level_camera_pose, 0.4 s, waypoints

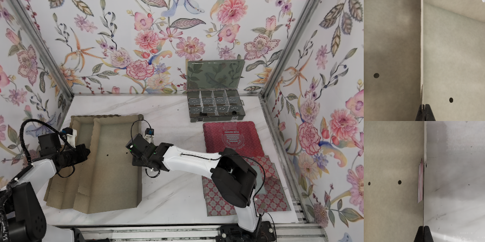R -153 789 408, -38 81 45, 92 38 9, 2. L -393 804 440, 24 74 63, 91 -40 12, 2. Camera 900, 2 79 61, 100 -2 0
R462697352462581545592538509002 L402701360524574563591460512002

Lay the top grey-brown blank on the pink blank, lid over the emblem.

R499696349459582540591538517000 L436698361514573567589461524000
